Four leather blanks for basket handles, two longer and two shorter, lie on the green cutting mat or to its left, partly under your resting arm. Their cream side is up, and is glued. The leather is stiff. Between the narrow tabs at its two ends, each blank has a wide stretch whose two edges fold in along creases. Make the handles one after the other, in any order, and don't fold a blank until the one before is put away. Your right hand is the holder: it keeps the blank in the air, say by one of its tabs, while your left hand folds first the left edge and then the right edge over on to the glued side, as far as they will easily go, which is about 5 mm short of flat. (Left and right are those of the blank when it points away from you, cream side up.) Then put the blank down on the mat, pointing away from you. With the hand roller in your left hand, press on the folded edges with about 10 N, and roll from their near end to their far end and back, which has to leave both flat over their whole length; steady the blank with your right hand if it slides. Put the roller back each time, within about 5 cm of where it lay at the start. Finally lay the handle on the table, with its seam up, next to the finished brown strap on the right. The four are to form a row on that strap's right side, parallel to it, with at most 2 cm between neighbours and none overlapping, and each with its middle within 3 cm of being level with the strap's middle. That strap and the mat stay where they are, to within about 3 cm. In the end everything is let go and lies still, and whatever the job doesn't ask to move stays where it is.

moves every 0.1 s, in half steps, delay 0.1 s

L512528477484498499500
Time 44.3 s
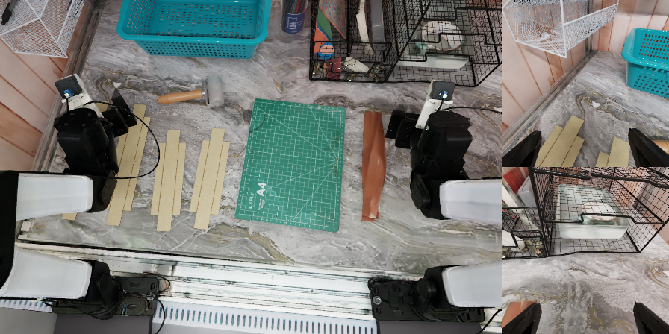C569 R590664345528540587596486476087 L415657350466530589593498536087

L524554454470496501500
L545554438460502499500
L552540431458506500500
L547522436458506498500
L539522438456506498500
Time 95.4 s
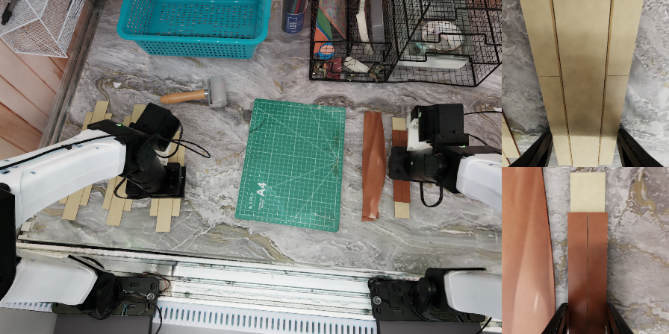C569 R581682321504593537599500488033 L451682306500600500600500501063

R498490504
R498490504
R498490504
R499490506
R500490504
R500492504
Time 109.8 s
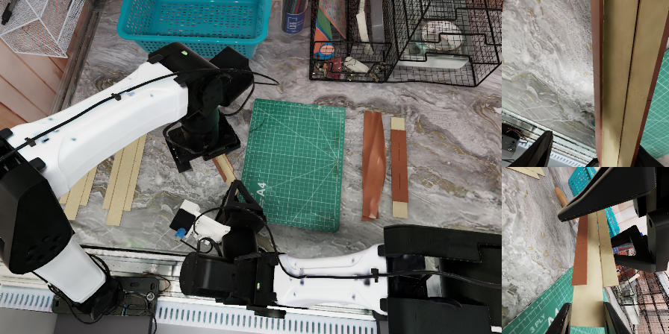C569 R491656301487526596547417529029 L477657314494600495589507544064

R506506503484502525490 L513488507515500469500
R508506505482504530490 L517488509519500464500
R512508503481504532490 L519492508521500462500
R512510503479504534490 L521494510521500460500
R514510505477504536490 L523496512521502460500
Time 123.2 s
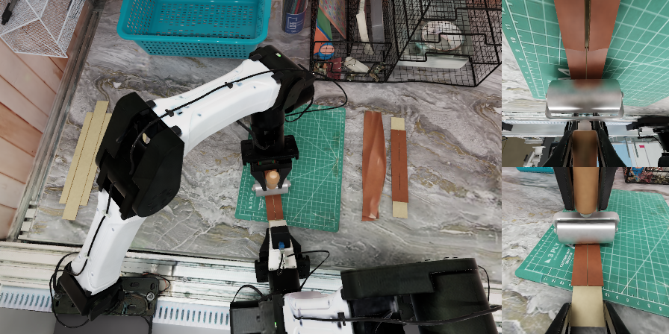C569 R512681285492542591600499509029 L509667307506588452599499511022

L475534609537510509490
L477534606535510509490
L478534600533508509490
L477534610537506507490
L479534606537504505490
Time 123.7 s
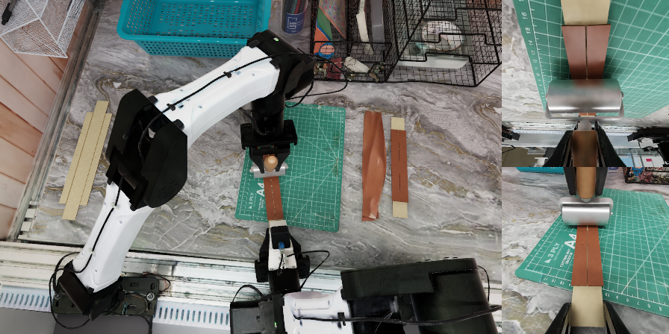C569 R512681285492542591600499509029 L508668316503592460600500509022

L481534588530504503490
L488524547516506503490
L493514515506506499490
L495514486498506500490
L497512464492506499490
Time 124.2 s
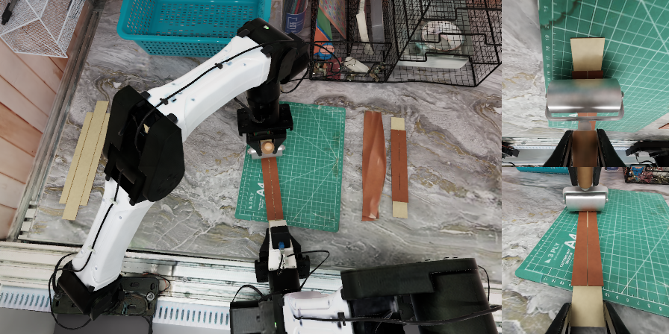C569 R512681285492542591600499509029 L507668323505595468599498510022

L497512446486506499490
L500512428478506502490
L501512420476506504490
L503510419478504504490
L501510420478502502490
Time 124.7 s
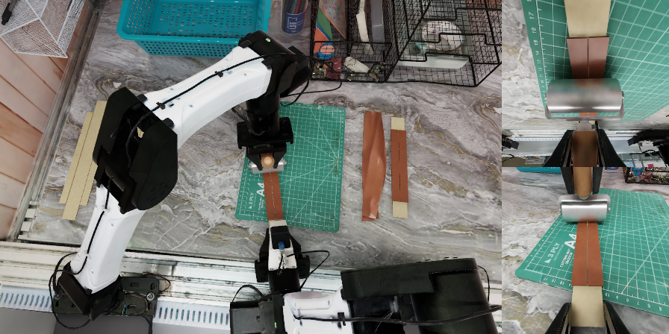C569 R512681285492542591600499509029 L507668312506591459600497509022

L501510422478502502490
R502500500500498500525 L502510426480502502490
R502500500500500500525 L502510434482502502490
R513484493499500494522 L501510446484504501490
R525470488501502492500 L500512458488504501490
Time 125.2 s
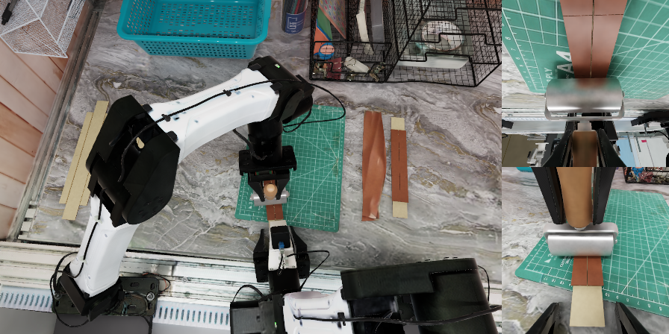C569 R512681285492542591600499509052 L508667295506582444600498509022

R516456481500500496500 L498512476494504503490
R508444477502498500500 L497512486498504502490
R505448490506500503500 L496514496
R500450502512500505500 L496514502504504502490
R503456512516502505500 L485494513508510501490
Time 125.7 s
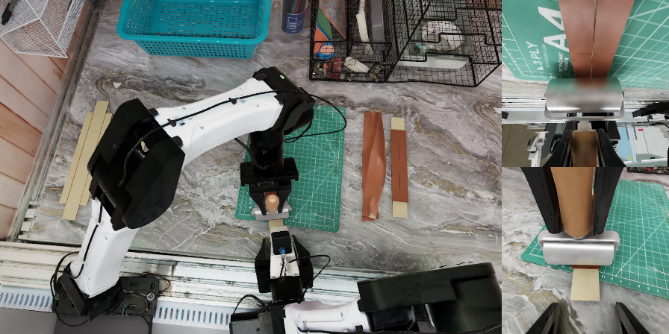C569 R513680280493549587599497510052 L509667291507578438600499510022

R501456512517502507500 L476476522510516501490
R499456512517500507500 L458460548525528490490
R497456512517500507500 L444446571538536477490
R501456514514498503500 L419444591549546464490
R509462517510496497500 L405442606560552455490
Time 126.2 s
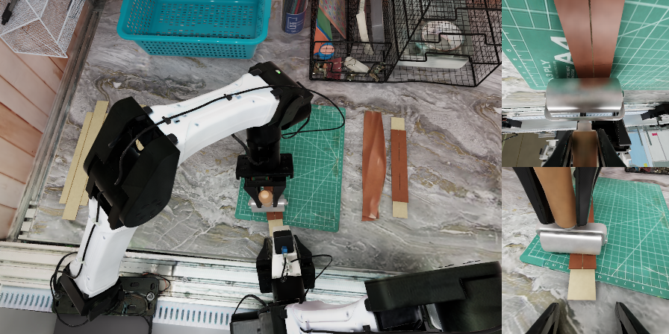C569 R513678280493549587600498509052 L503667298505585448600492496022

R522464520501496494500 L418446617566560446490
R534468523493494491500 L440454626571568442490
R536472527483494489500 L461462632575572437490
R531476530475494490500 L467464633577574437490
R519484533471494490500 L467460633579574437490
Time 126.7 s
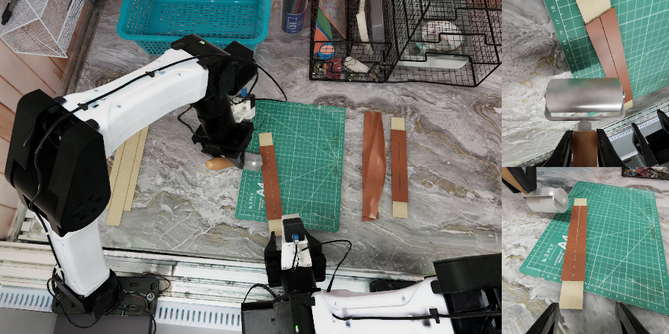C569 R518671283492557582599499511052 L488665319521594475586470460022

R511492535469494491500 L470452637583574435490
R505502538469492491500 L475446635585576433490
R497506538467492491500 L479440630586576430490
R487506537467490493500 L481438626586576430490
R473502536468492497500 L482438620584576431490
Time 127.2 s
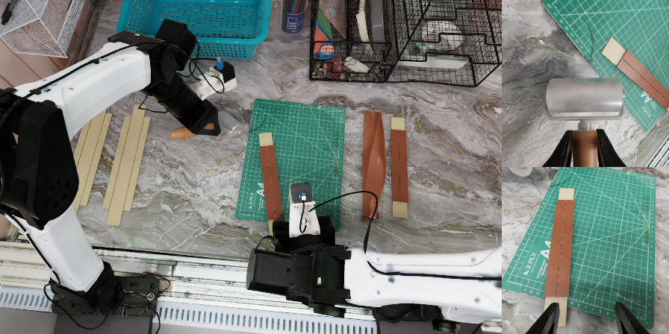C569 R521670292496573568600497509052 L476666340546589497555469422022

R467500535468492499500 L479448626583570435490
R469504535468492497500 L477458632581564439490
R473512532465492493500 L476476643578552447490
R475518532465492491500 L478486646574542456490
R471516535467492493500 L494504599557530465490
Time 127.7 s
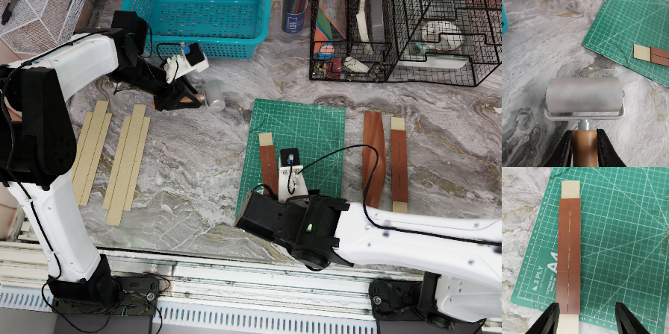C569 R516669299496586550600500509052 L466673363568573507523487404022

R469514539471494494500 L506518550540522471490
R470514543478496496500 L515506515526516476490
R470514545484496497500 L519500506520512478490
R475514540490496497500 L512502501513508485490
R479514536496496498500 L508506499507506489490
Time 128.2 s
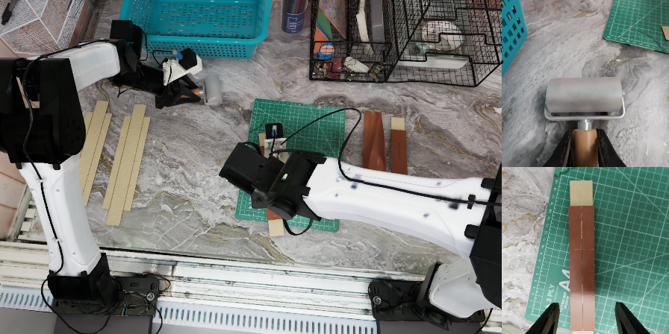C569 R510670307497593537600500508052 L466681368576564511515499401022

R486512525 L504504498503504492490
R491510517 L502504498501504494490
R493508515 L502504496501504494490
R493508515 L502504496501504494490
R493506515 L502504496501504494490
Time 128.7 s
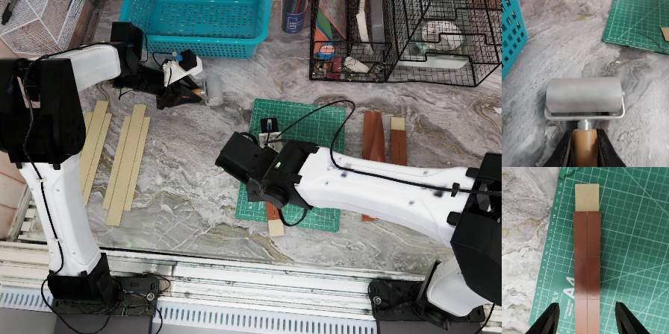C569 R509671308497594535600500509052 L466681368576564511515500401022

R495506514 L502504496499504494490
R495506514 L502504496
R495502512 L502504496
R493498511 L502504498
R495496508
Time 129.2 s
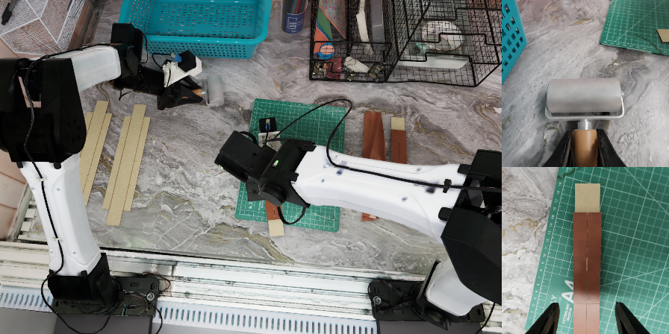C569 R509672309497594535599499510052 L467681368579561511513501401022

R499498506 L498504498
R500498504 L496504498
L496504498
L496504498
L496504498
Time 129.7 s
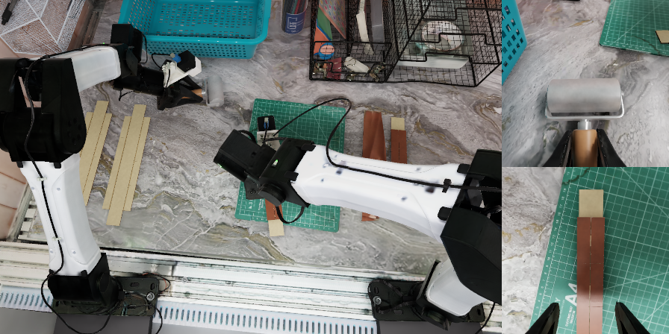C569 R508671310496593536599500510052 L467680368579560511513501401022

L496504498
L496504498
L498504498
L498504498
L498504498
L496504498
L496504498
L496504498
L498504498
L498504498
L498502498498498502526
L498502500498498502526
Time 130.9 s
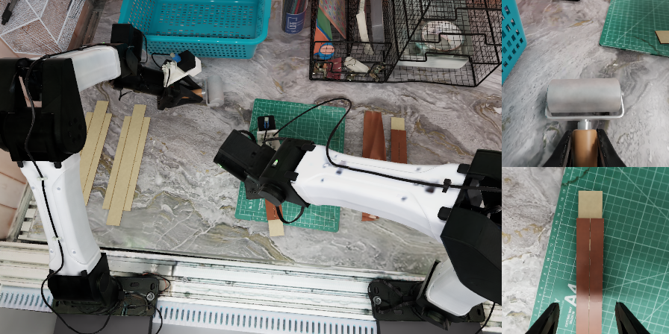C569 R508671310497593537600500510052 L467681368578561510513500401025

L498502500500498502522
L501496510506500499500
L501496510508500499500
L501496510506500499500
R497514506500500502500 L499482506502498502540
R491526513503500506500 L496466502498496504540
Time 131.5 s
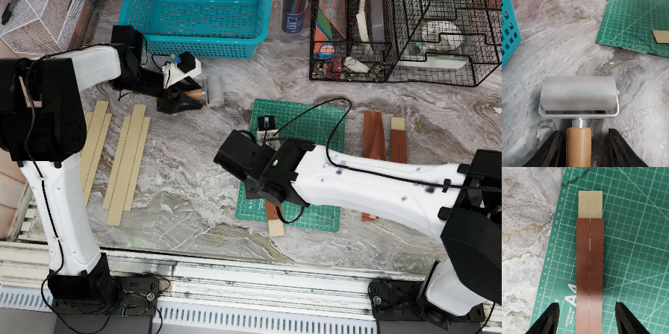C569 R508671310497593537600500510052 L467681365579561507513495401064

R495542510502500504500 L480442506499484512521
R501554506500500500500 L465422511502474522500
R504554500 L448416482494458529500
R504544500 L438412461490448529500
R502534500 L435422449488440529500
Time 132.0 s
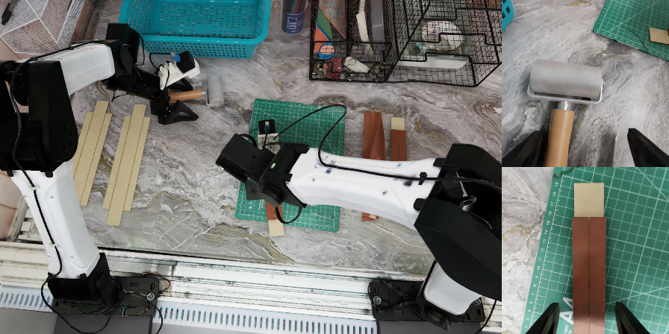C569 R509679311497593537600499509052 L461677357566574508529484406085

R502526500500498500500 L434434455488436529500
R500520500 L436450453486434529500
R502516498 L438460451484432529500
R502512498 L437464447483432532500
R504512498 L437464447485432531500
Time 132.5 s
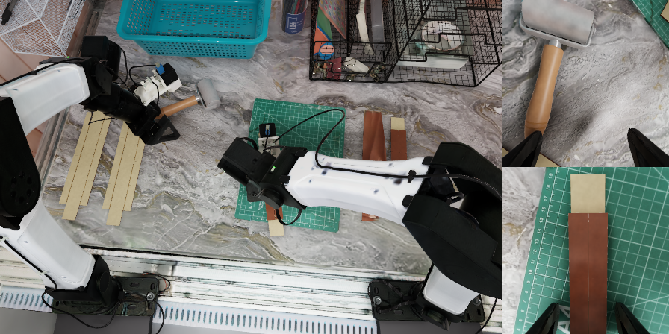C569 R509681312497593537600500509052 L448674340541590511567479429085

R504512498 L439462449487434531500
R504512498 L443462447487434531500
R504510498498498498460 L446466450489436531500
R502508498498500498460 L448470450489436531500
R509506493496500496467 L452476456494444527500
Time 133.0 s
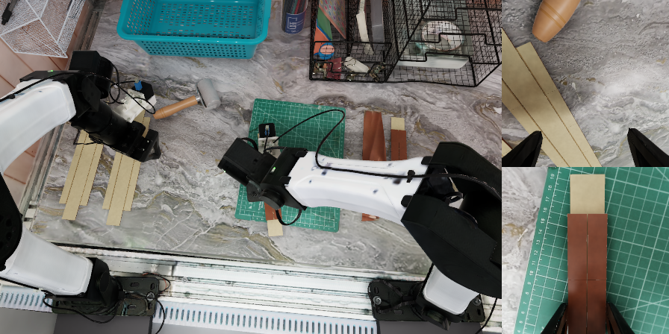C569 R508681312496593537600500509033 L436672325513599503593489464085

R513504491496500494468 L459480461498450524500
R515494489495500492468 L461490463504462518500
R519484486493500493468 L461500463507470511500
R511464491496500494490 L467504467510480503500
R502444498498500500490 L470506474514484499500
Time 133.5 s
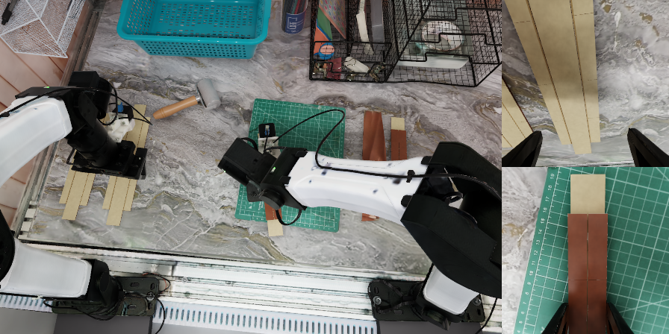C569 R509681312497593537600499509033 L427675311499600491599500487085

R498446498 L486496501520492496500
R496452500 L498488524524496496500
R492458503503500506490 L504482542526500496500
R490462503503500508490 L506482544526500496500
R486462505503500508490 L506480542526500496500
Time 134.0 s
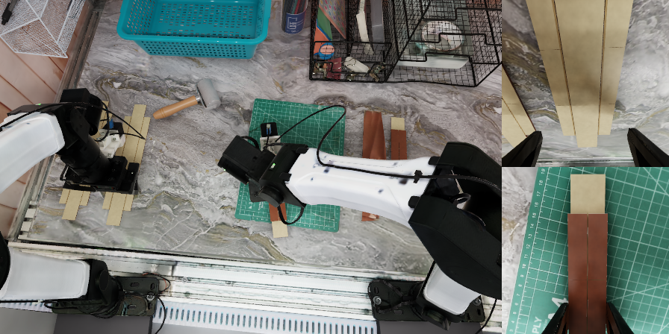C569 R511679311501594535599496509033 L425677306499599489600500491085

R486462505505500510490 L506480542526500496500
R486466505505500508490 L505482538524500496500
R490476503503500506490 L504490526516500497500
R494492501 L505496516508500495500
L504500506
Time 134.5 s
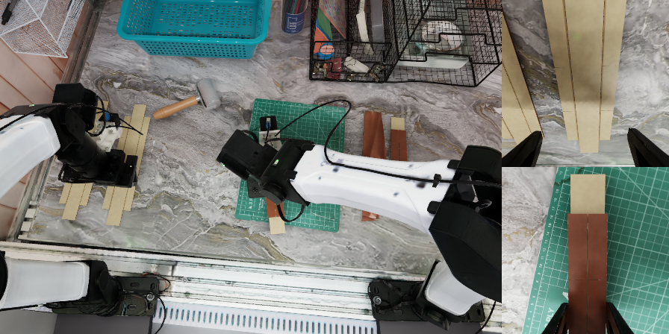C569 R509674312497593537600499509033 L425675311499600500600501491085

R502506496
R500506498
R500504498
R502504498
R502504500
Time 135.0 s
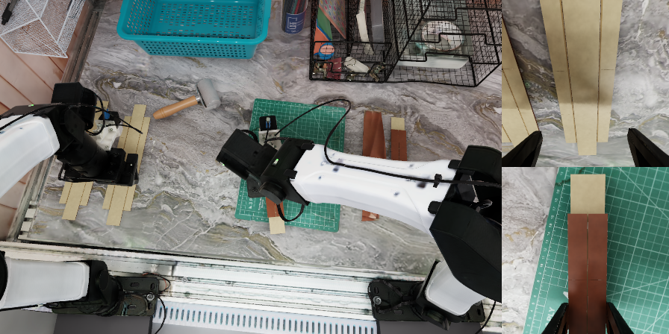C569 R509674312497593536600499509033 L425675311500600500600500491085

R502504500
R500504500
R500504498
R500504500
R502504500
R502504500
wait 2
R502504500
hold
R518494496498498498490 L500516500502498502500
R536482495498496496490 L500532502506496501500
R566468498 L500544496504496502500
R587450503500498500490 L499548494502496502500
R607448509502500504490 L500540498500496502500
R619458510502500504490 L500532498
R629478507500500500490 L500522500
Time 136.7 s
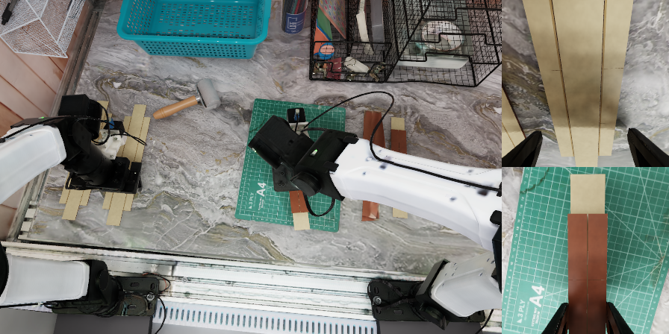C569 R527668313498593536600500505033 L425682309500600500600500491085

R629490507500498498490 L500514500
R625494507500498498490 L500510502
R623494510500496500490 L500508500
R620490514502496502490 L500508500
R618490516504494504490 L500508498
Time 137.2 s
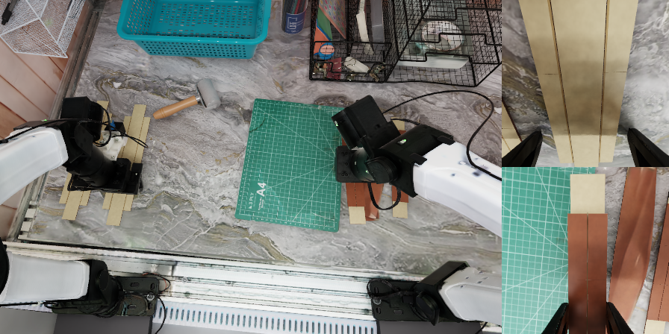C569 R556667316502594534600499496033 L425682309500600501600500492085

R614488522508494503490 L500508498
R613486531512492503490 L500506498
R614492540516496501490 L500504500
R617500548520498498490
R587530533514496499490 L500504498498500500460
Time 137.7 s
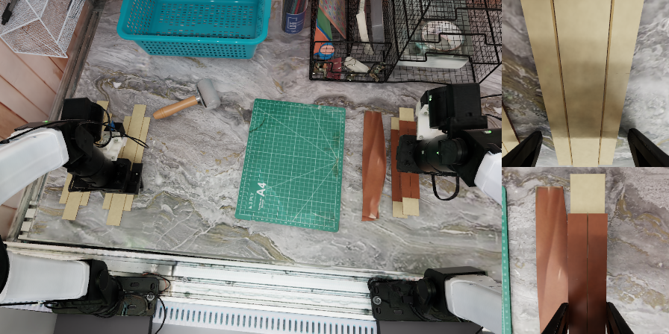C569 R585667320506593537599500485033 L425683309500600501600500493085

R558560519506494499490 L500504498498500500460
R519566508502490500490 L500500496498500500460
R501556508504490502490 L500496496498500500460
R495534512508492501490 L500496496498500498460
R495522512508494501490 L500496496498500498460
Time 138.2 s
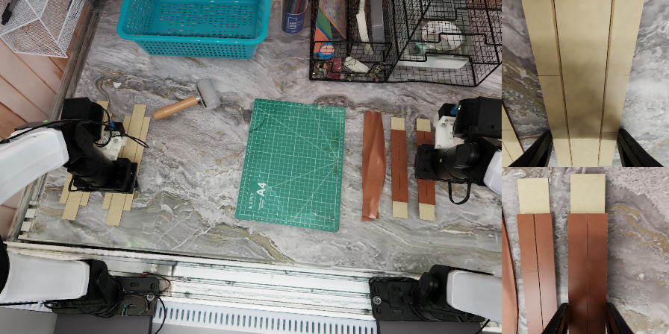C569 R592680318506594533599499485033 L425683310500600501600500494063

R495510512506494501490 L502496496
R497502512506494501490 L502496496
R497498512506496501490 L500496496
R497498510506496501490 L500496496
R497498510506496501490 L500496496
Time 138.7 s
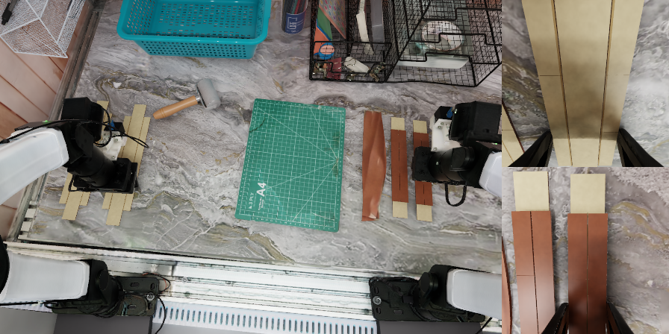C569 R592681319506594534599499486033 L425683310500600501600500494063

R497498508506496501490 L500496496
R497500506 L500496496
R498500504 L500496498
L500496498
hold
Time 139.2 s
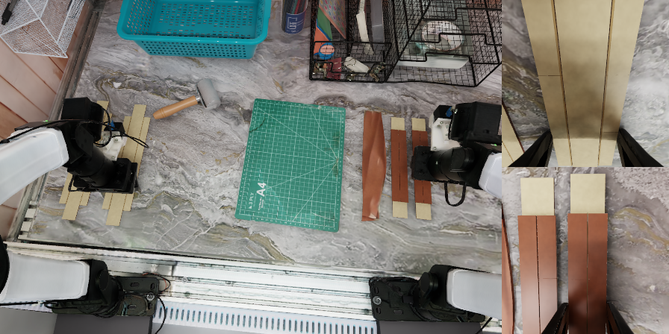C569 R592681320504593537599500488033 L425683309500600501600500494063

hold
hold
hold
hold
R500500498498500500514
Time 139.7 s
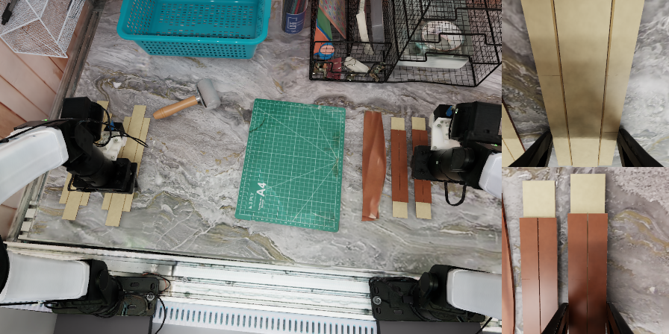C569 R592681320504593537599500488033 L425682309500600500600500494063

R500500498498500500508
R500500498498500500507
hold
hold
hold
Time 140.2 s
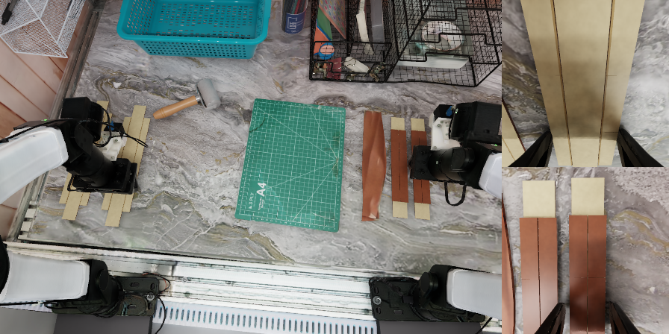C569 R592681320504593537599500488041 L425682309500600500600500493063

hold
R500492500496500500500
R502486502494500501500
R499470492490500501500 L502478482492498499490
R498458480486500501500 L505458461482496498490
R496430480490502499500 L514422471488486495490
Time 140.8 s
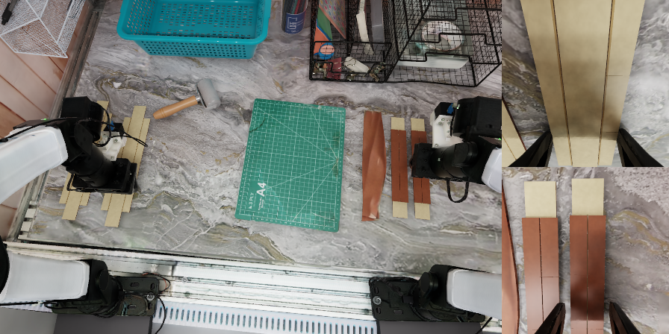C569 R592678320504595532599500488041 L425681307501600496600499493063

R499402490500506496500 L523398490497474490490
R476376504519502490500 L554390521511462485490
R450368506533498487500 L582394539516452479490
R408402482537488487500 L617428536512448473490
R388436463539484487500 L637456530509446469490
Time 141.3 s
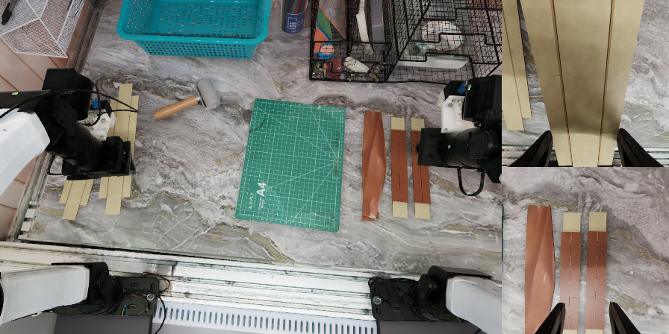C569 R583656321505588546600498494041 L435661313509600505599491510063

R388470455537484487500 L647478526507442469490
R398488456535488487500 L649484531507440467490
R407482472541492490520 L648482540511442469490
R406470484548494494520 L648484542511444469490
R399460489554492499511 L638486536508454473490
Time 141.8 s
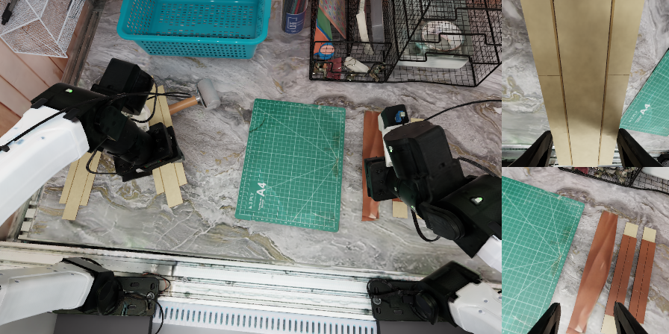C569 R556654309496578563597489520060 L462658314522597510591476534063

R389454489556490503500 L629488531506464477490
R372456483556486503500 L605488531507474483490
R359456476557480505500 L589490529507484487490
R355460468554478503500 L556492523507488491490
R355458466555478507500 L534494519505492494490
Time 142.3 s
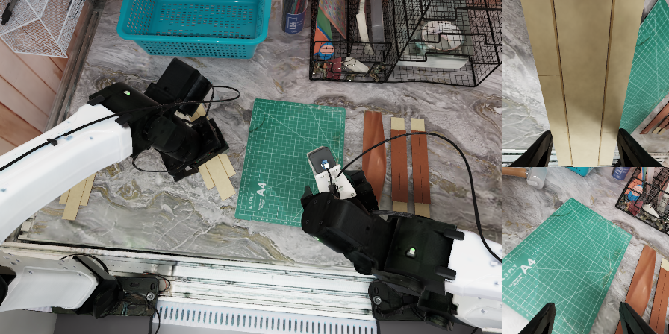C569 R527652300481561577588475541060 L481657316528595512584469544063

R347456467547480510500 L517494517506492496490
R335450468540480517500 L515494515506494496490
R345458493530488520500 L513496515506496496490
R365472518522496520500 L513496515508498495490
R415492541515504515500 L513496513506498497490
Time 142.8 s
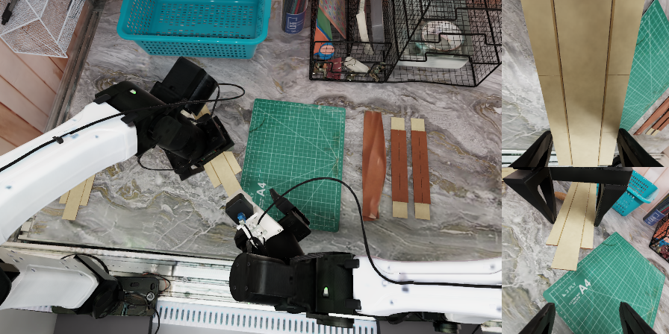C569 R498654293467548582578465552060 L482657317529595513582468546063

R450502554513506511500 L509498509
R480500552511508509500 L504498506
R485500541507506509500
R488494521505504510500
R487490509505502510500
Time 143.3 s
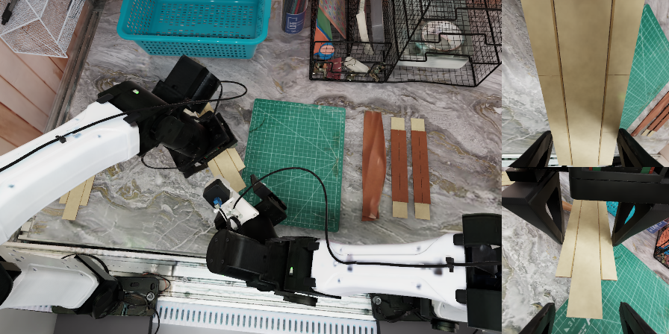C569 R494658302471545585580462547060 L483657318530594515582466546063

R488488503505500510500
R490488503505500510500
R492490503503502508500
R494492503503502508500
R496494502503502506500
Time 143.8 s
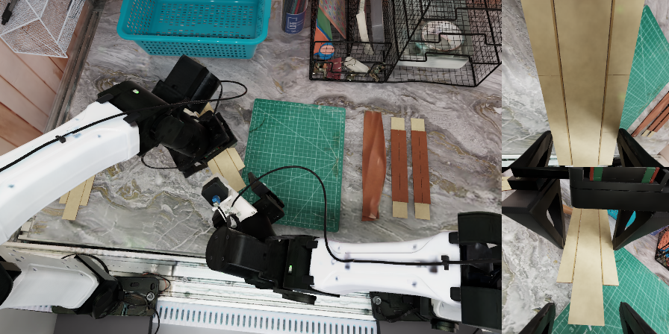C569 R493657302470543585580464547060 L483657318530594516582466546063

R498494502
hold
hold
hold
R504502500
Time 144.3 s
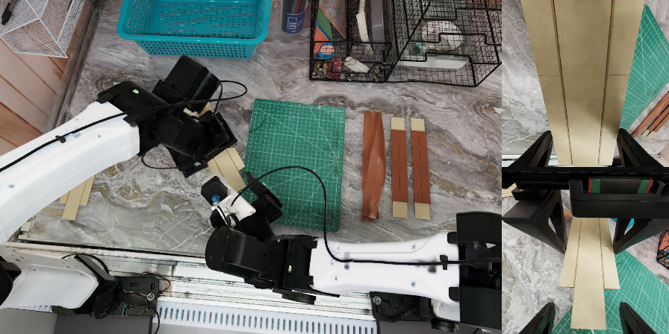C569 R492656302469542585581466547060 L483657318530594516582466546063

R504502500
R504502500
R504502500
hold
hold
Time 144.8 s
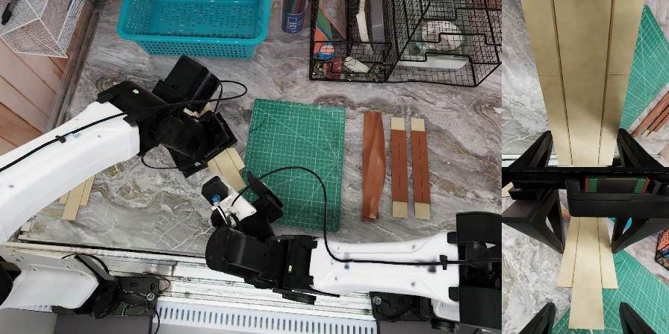C569 R492656302469542586581465546060 L483657318530594515582466547063

hold
hold
R500500500500500500460
R500500500500500500460
R500502498500500500460
R500500500500500500472
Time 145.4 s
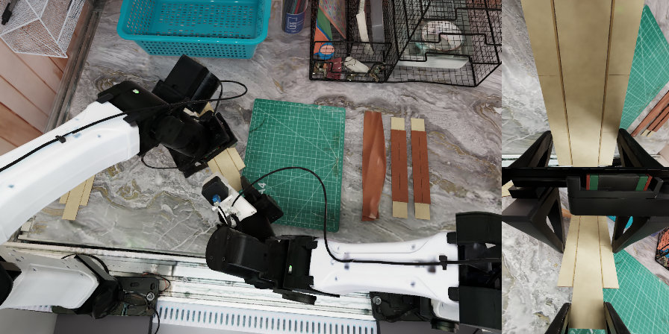C569 R492656302469542586581465546029 L483657318530594515582466547063

R500500500500500500472
R500500500500500500472
L500502498500502500524
L500502498500502500524
L500502498500502500522
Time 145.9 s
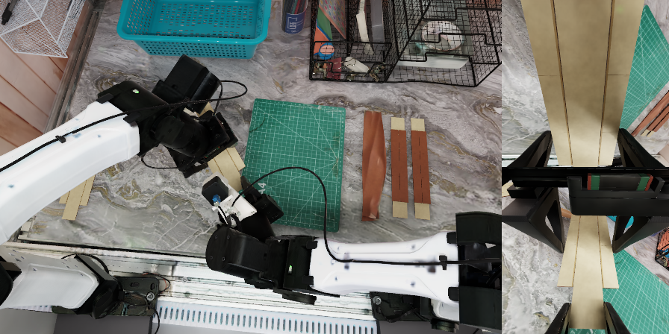C569 R492656302469542586581465546029 L483657318530594515582466547084

hold
hold
hold
hold
R496500498495500508490 L508496503505502492500
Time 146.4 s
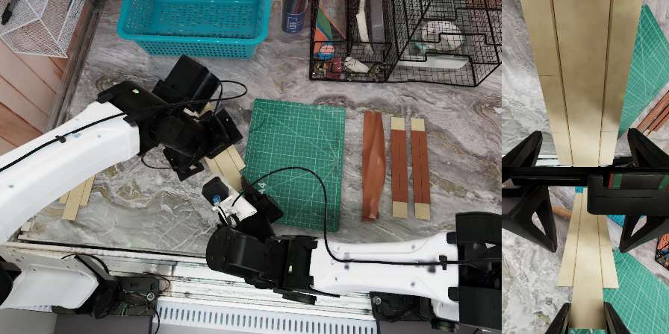C569 R492656302469542586581465546029 L483657318530594515582466546085

R494500499490500519490 L515490509513506485500
R494500499484498527490 L515492507516504477500
R492498499483496532490 L510492505518504470500
R490488497481496540490 L512492505519502466500
R486476499480496546490 L513490511519500464500
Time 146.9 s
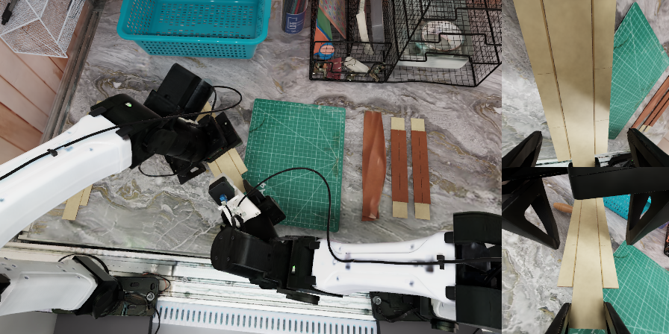C569 R493660301467545583584475548029 L484657317539590521580456541085

R484470499478496550490 L515486515521500462500
R482470500478496552490 L517482517521502462500
R482472500478496550490 L518478519521500462500
R482474500480496550490 L520474518521500462500
R484474499482496546490 L524466518519500462500
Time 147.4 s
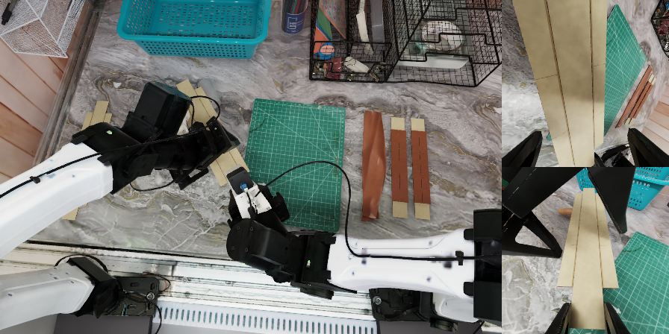C569 R494660302457547577588500548029 L484657317554579529570439537085

R486474499484496544490 L528458518517500464500
R486472499487496535490 L532448521514500471500
R486470499492496529490 L532444521510500477500
R484468499496496522490 L528452518507498483500
R484470497498494518490 L526452518505500486500
